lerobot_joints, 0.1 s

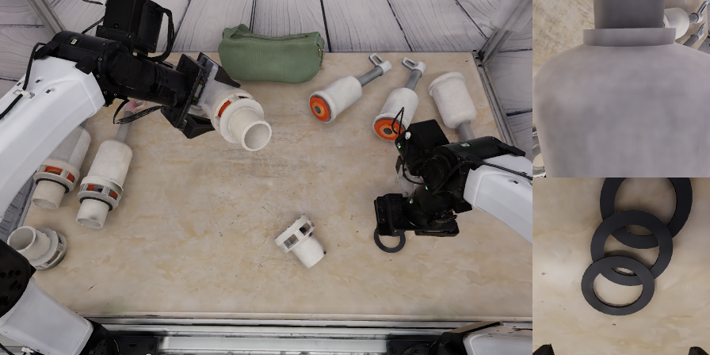R joints 15 84 54 -61 0 15, 223 -248 75, -2 0 -100, 0 -100 0, 78. L joints -16 101 93 -48 35 -71, 394 89 230, 27 -67 -69, 58 -45 68, 71. Camera 5 1 695, 47 2 -88, 1 -100 -1
{"right_j1.pos": 14.9, "right_j2.pos": 83.8, "right_j3.pos": 53.7, "right_j4.pos": -61.4, "right_j5.pos": 0.4, "right_j6.pos": 14.5, "right_grip.pos": 91, "left_j1.pos": -16.4, "left_j2.pos": 101.1, "left_j3.pos": 92.5, "left_j4.pos": -48.2, "left_j5.pos": 35.0, "left_j6.pos": -71.3, "left_grip.pos": 83}

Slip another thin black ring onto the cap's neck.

{"right_j1.pos": 14.6, "right_j2.pos": 87.9, "right_j3.pos": 47.3, "right_j4.pos": -47.6, "right_j5.pos": 0.0, "right_j6.pos": 14.5, "right_grip.pos": 91, "left_j1.pos": -16.4, "left_j2.pos": 101.1, "left_j3.pos": 92.5, "left_j4.pos": -48.2, "left_j5.pos": 35.0, "left_j6.pos": -71.3, "left_grip.pos": 63}
